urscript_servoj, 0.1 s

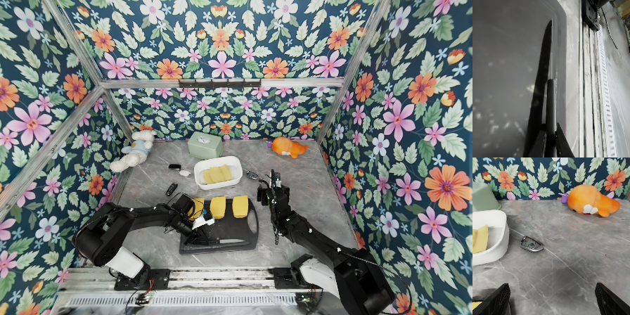R joints 28 63 25 11 24 12, 328 -213 141, 90 1 -43, 1 -100 -1, 86. L joints -32 92 34 -23 55 32, 127 66 32, -36 -74 -57, -78 -9 62, 9. Camera -112 -63 889, 63 0 -78, -1 -100 -1
servoj([0.4834, 1.1039, 0.4312, 0.1998, 0.4169, 0.2145]) # right
rq_move(18) # right
servoj([-0.5603, 1.6102, 0.5910, -0.4090, 0.9556, 0.5524]) # left
rq_move(230) # left

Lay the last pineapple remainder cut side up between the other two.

rq_move(17) # right
servoj([-0.5525, 1.6248, 0.5885, -0.4063, 1.0196, 0.5669]) # left
rq_move(254) # left
